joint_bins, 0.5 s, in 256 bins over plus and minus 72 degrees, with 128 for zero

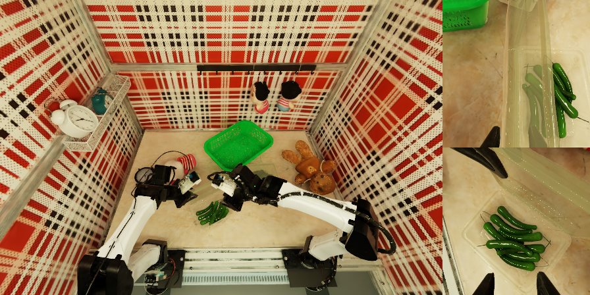R joints 57 85 68 -37 -10 -6, 189 40 175, 16 58 -79, 92 -39 -9, 39. L joints -9 61 43 -43 35 43, 230 174 144, 30 -63 -72, -88 -47 4, 28. Camera -118 59 880, 64 -1 -77, -1 -100 1

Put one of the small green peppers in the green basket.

127 153 155 102 125 79 103 145 175 156 98 149 145 41
